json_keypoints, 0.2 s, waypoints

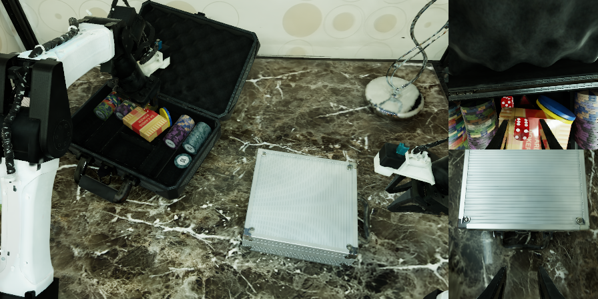R 238 -293 108, 7 53 -85, 99 -15 -1, 36. L 501 207 65, 23 -16 -96, -51 -86 1, 34. Camera -130 0 719, 61 3 -79, 4 -100 0
{"right": {"points": [229.5, -356.5, 209.7, 210.2, -289.0, 108.4, 265.8, -297.3, 107.9]}, "left": {"points": [473.2, 225.1, 180.5, 487.5, 183.4, 65.7, 515.2, 229.6, 65.0]}}

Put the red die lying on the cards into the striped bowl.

{"right": {"points": [229.8, -355.9, 210.3, 210.0, -289.1, 108.7, 265.4, -297.0, 108.1]}, "left": {"points": [472.1, 226.2, 171.2, 486.9, 186.8, 55.6, 513.9, 233.7, 55.7]}}
